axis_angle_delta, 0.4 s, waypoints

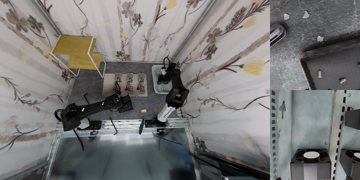R 436 -405 93, 24 2 -97, 8 -100 0, 69. L 159 38 75, 12 1 -99, -2 -100 -2, 22. Camera -5 -37 856, 38 -9 -92, -2 -100 8

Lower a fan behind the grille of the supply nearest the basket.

right position: 0.0 0.0 0.0; rotation: -0.46 0.61 0.64 0.4; gripper: 6.8
left position: -1.1 0.2 -1.9; rotation: -0.01 -0.30 0.96 5.3; gripper: 2.0
